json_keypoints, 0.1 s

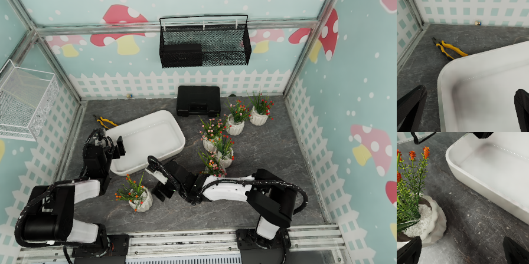R 215 95 109, 38 70 -61, 88 -47 0, 92. L 397 311 129, 95 10 -30, 9 -99 -4, 92. Camera -133 -45 957, 56 -3 -83, -4 -100 1
{"right": {"points": [169.6, 11.2, 181.5, 165.6, 121.6, 108.5, 264.2, 68.9, 109.0]}, "left": {"points": [282.9, 298.6, 164.2, 402.0, 255.0, 126.4, 391.6, 366.2, 130.6]}}

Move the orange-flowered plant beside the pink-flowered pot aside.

{"right": {"points": [138.8, 9.3, 194.0, 125.5, 117.2, 118.4, 227.9, 72.3, 119.0]}, "left": {"points": [282.9, 298.6, 164.2, 402.0, 255.0, 126.5, 391.7, 366.2, 130.7]}}
